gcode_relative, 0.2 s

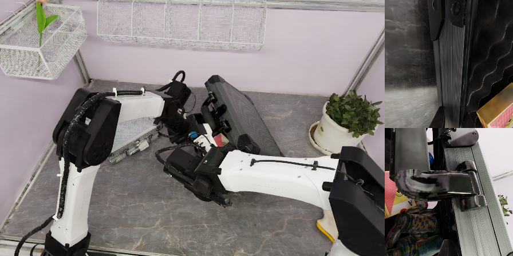R 290 -71 179, 86 -38 -33, 3 -62 79, 0. L 416 46 43, 15 -47 -87, 29 -82 49, 16. Camera -119 0 721, 66 7 -75, 10 -99 0

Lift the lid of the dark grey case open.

T1 G91 G1 X4.5 Y-12.9 Z10.5 A3.3 B1.3 C-1.1 S0.0
T2 G91 G1 X0.0 Y-0.4 Z0.0 A0.0 B0.0 C0.0 S0.4
